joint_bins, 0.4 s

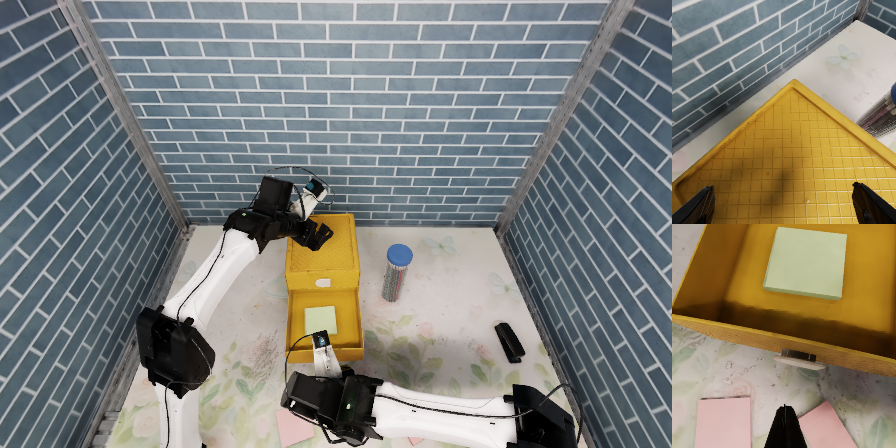R joints 75 93 68 -41 31 52, 180 29 136, 59 19 -78, 29 -96 -2, 0. L joints -21 117 119 -43 15 14, 506 64 274, 58 -51 -63, -66 -75 -1, 93. Camera -65 0 888, 68 1 -73, 2 -100 0

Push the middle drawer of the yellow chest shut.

127 129 120 136 126 125 0 128 128 128 128 128 128 255
